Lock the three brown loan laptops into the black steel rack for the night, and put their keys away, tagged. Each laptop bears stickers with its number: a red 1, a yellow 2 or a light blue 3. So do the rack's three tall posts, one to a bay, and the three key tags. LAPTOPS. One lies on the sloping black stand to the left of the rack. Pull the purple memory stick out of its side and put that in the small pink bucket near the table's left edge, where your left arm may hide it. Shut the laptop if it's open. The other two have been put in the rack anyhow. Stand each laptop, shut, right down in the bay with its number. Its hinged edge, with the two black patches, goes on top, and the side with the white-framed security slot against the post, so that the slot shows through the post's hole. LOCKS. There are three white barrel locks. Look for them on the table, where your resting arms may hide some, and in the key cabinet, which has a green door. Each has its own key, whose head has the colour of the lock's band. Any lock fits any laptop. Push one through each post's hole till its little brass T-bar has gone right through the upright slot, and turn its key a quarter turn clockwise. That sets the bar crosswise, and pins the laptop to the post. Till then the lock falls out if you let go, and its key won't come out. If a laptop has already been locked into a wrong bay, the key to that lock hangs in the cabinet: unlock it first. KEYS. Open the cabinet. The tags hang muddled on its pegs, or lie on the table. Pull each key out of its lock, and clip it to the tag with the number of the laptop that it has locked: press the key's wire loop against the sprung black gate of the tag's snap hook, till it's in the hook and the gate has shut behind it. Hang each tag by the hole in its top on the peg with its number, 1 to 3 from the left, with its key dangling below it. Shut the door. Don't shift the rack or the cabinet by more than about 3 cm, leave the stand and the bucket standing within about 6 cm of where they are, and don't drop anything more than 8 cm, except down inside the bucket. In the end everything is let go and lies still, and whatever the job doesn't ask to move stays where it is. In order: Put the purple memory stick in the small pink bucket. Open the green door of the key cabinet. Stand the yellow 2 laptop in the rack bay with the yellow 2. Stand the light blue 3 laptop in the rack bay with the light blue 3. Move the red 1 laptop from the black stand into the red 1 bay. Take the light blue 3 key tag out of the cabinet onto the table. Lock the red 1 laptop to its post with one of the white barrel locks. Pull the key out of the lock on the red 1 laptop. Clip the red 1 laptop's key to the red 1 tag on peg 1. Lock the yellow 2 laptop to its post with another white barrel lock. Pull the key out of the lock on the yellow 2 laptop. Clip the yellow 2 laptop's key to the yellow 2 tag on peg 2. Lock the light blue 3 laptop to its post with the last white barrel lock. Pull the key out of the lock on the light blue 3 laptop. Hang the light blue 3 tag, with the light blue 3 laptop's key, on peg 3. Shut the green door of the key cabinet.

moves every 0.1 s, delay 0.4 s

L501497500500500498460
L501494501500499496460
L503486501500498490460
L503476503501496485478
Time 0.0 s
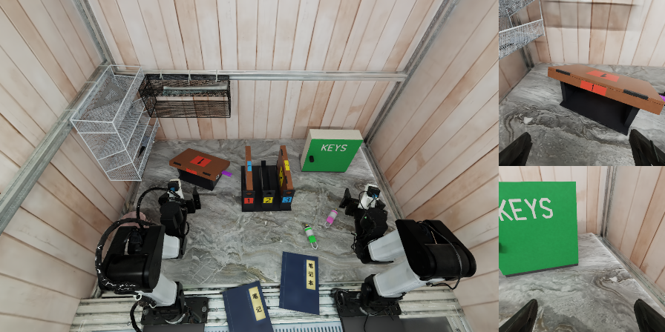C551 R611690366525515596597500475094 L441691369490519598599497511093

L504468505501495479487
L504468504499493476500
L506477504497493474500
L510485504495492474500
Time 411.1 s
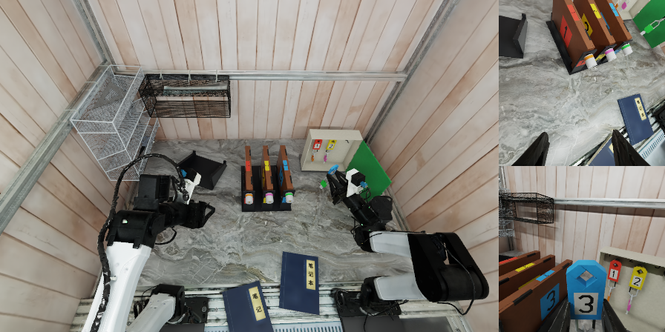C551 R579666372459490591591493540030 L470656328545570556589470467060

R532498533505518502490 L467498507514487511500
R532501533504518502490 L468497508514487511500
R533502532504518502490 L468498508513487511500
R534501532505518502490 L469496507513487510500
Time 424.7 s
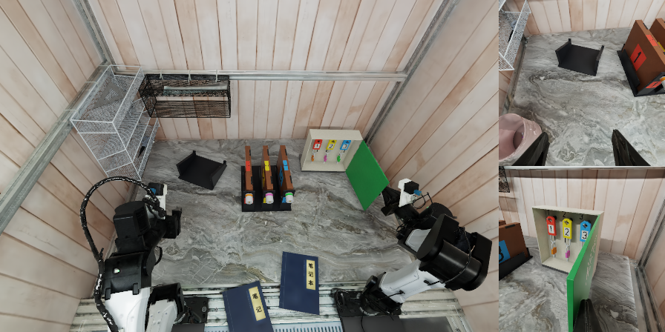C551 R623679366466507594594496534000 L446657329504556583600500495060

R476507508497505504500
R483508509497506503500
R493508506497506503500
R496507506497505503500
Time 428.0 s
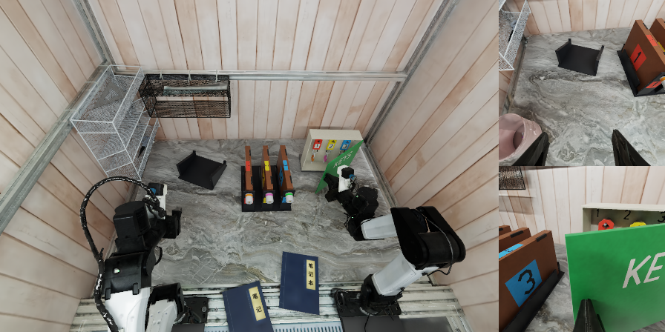C551 R579683384466510593594500535000 L446657329504556583600500495060

R493502523
R494502523
R495502522
R495502521
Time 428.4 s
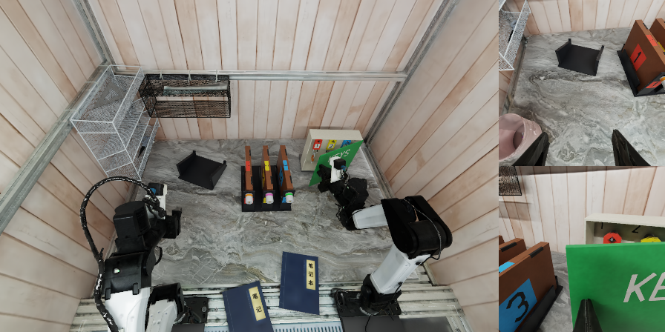C551 R575681392467506594594500533000 L446657329504556583600500495060

R496502520
R496502519
R497502517
R498502515
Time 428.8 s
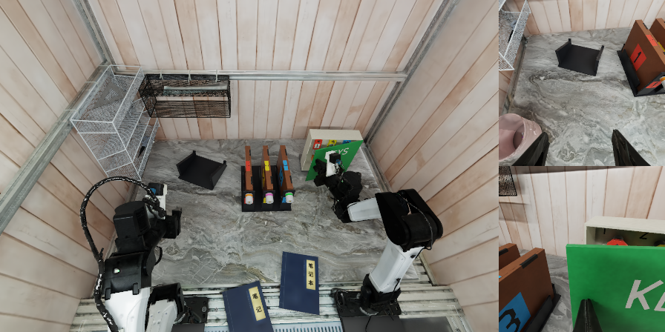C551 R572681399468506594595500533000 L446657329504556583600500495060

R498502514
R498502513
R498502513
R499502512
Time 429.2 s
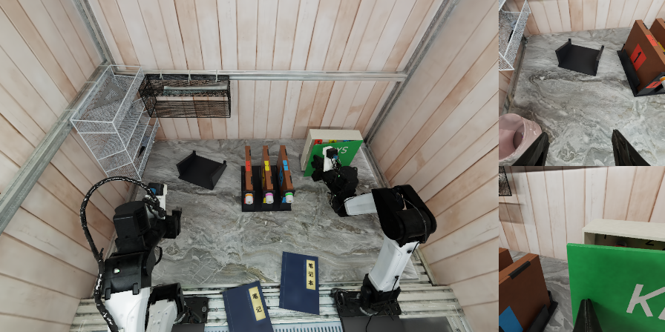C551 R571681404468507594595500532000 L446657329504556583600500495060

R499502509
R499502509
R499502510
R499502510
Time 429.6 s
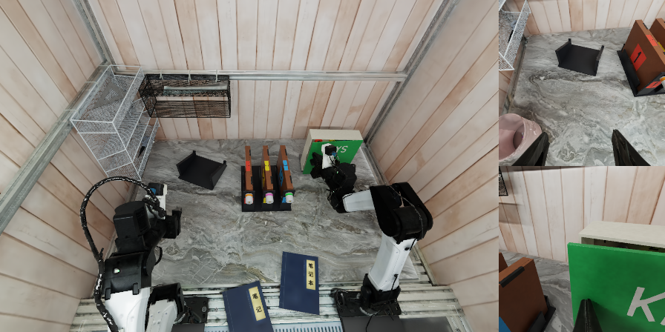C551 R571681407468507595595500532000 L446657329504556583600500495060

R500502508
R500503507
R500502506
R500503505
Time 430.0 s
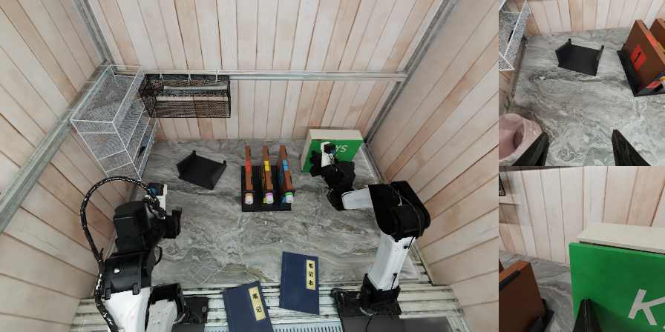C551 R571681409468507595595500532000 L446657329504556583600500495060

R500502503
R500502503
R500502503
R500502503
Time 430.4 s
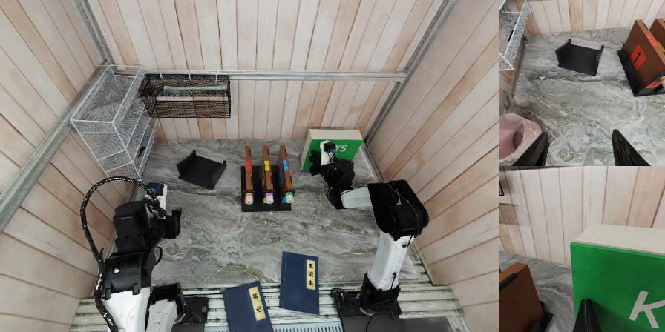C551 R571681410468507595595500532000 L446657329504556583600500495060

R500502503
R500502502
R501502501
hold
hold
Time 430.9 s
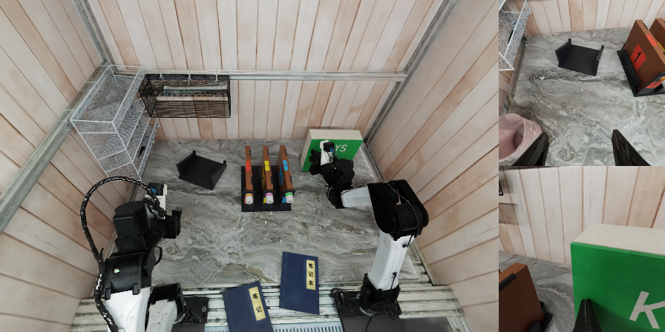C551 R570681411468507595595500532000 L446657329504556583600500495060

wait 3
R500501496
R501500493
R504497481500500500540
R507493470501500500540
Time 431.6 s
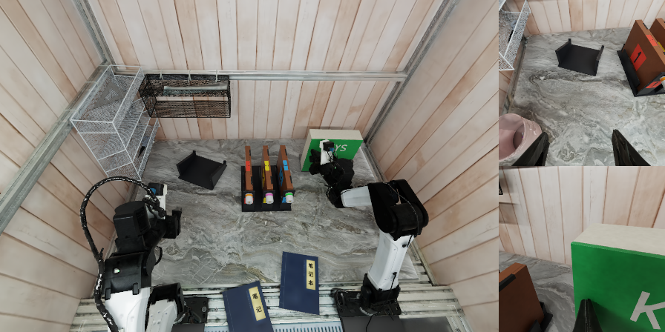C551 R570681411468508594595500532000 L446657329504556583600500495060

R509487457502500500540
R510472454505500501521
R508467467508500501513
R509469471508500501500
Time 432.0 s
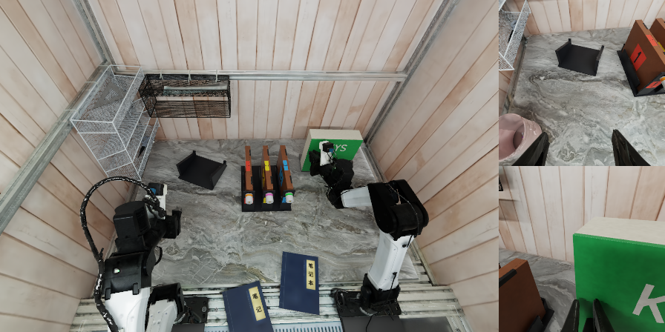C551 R571685408467513594594501533039 L446657329504556583600500495060

R507477472506500501500
R507481467505500500500
R505480476506499500500
R504481480506499500500
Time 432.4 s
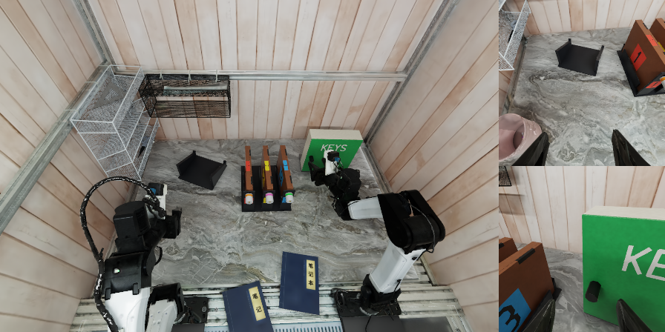C551 R573681397468512594595501532059 L446657329504556583600500495060

R504485481505499500500
R504486479504499500500
R503484480505499500500
R503485482505499500500
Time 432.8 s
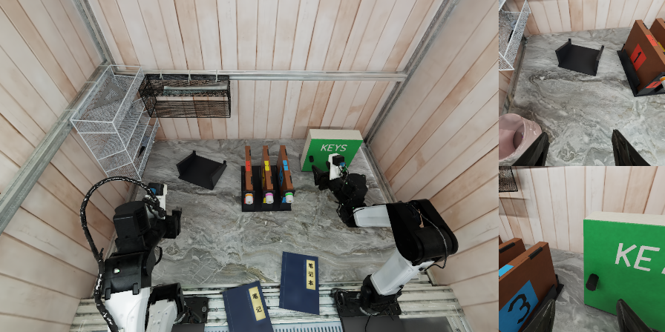C551 R575679391468512594595501532059 L446657329504556583600500495060

R503490483503499500500
R503491483503499500500
R503490483503499500500
R502490485503499500500
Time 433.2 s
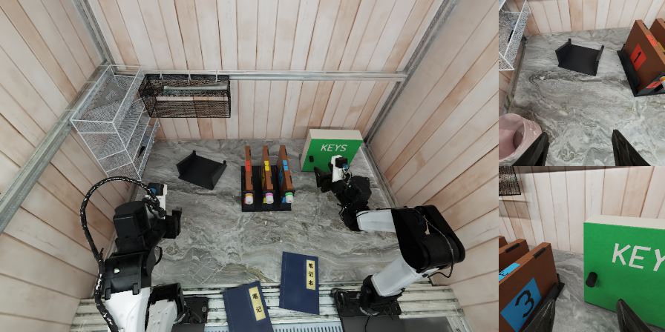C551 R576677387468511594595501532059 L446657329504556583600500495060

R501492488503499500500
R501493490
R501494491
R501494491
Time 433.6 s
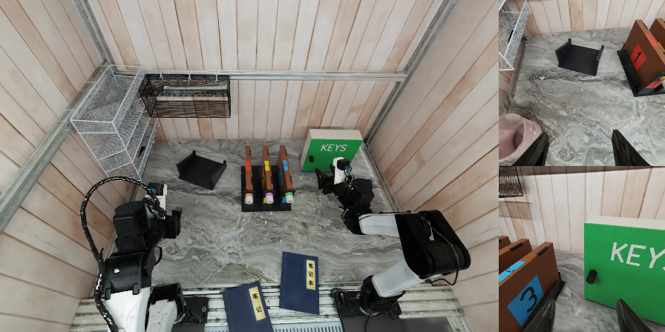C551 R576676385468510594595501532059 L446657329504556583600500495060

R501494491
R501494493
R500494496
R500495498
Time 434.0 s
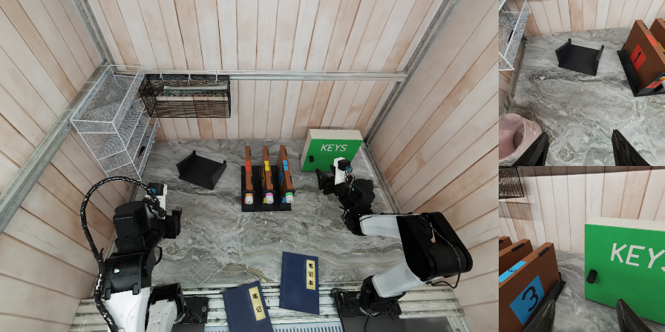C551 R576676384468510594595501532059 L446657329504556583600500495060

R500495499
R500496500
R500496500
R500498500
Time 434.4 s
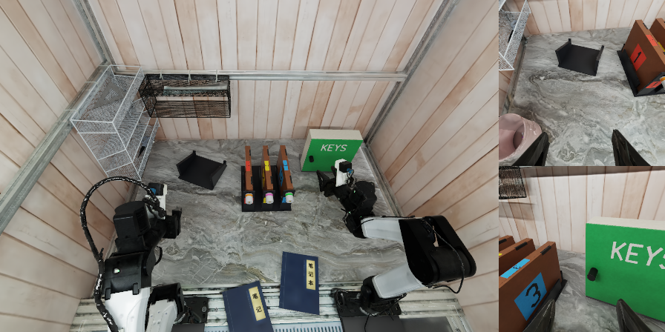C551 R577676382467510594594501533059 L446657329504556583600500495060

hold
hold
hold
hold
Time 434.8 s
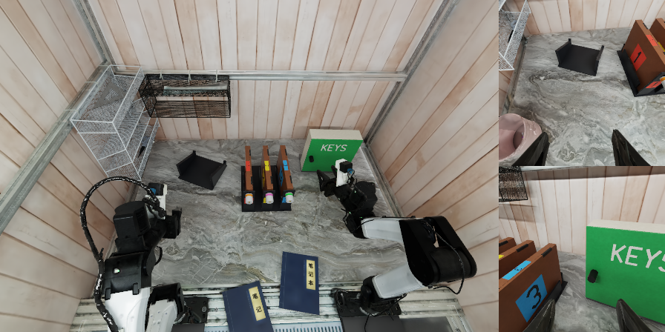C551 R577675382467508594594500533059 L446657329504556583600500495060

hold
hold
hold
hold
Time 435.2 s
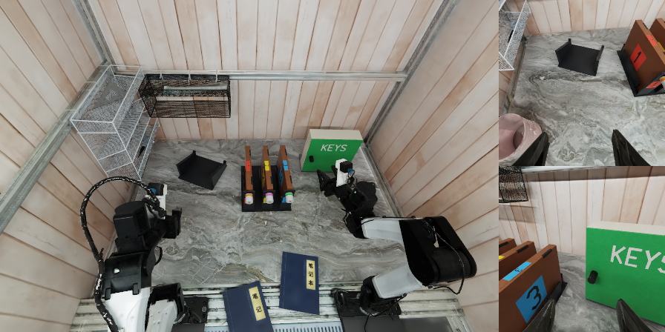C551 R577675382467508594594500533059 L446657329504556583600500495060

hold
hold
hold
hold
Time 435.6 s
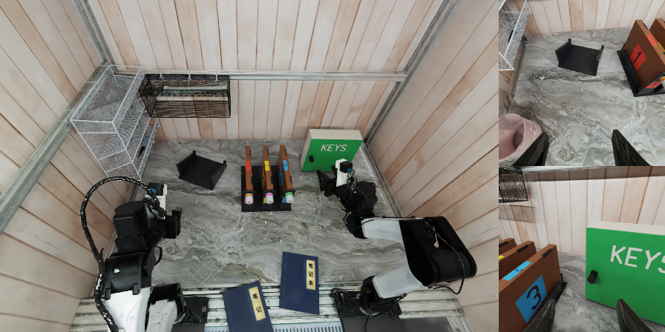C551 R577675382467508594594500533059 L446657329504556583600500495060

hold
hold
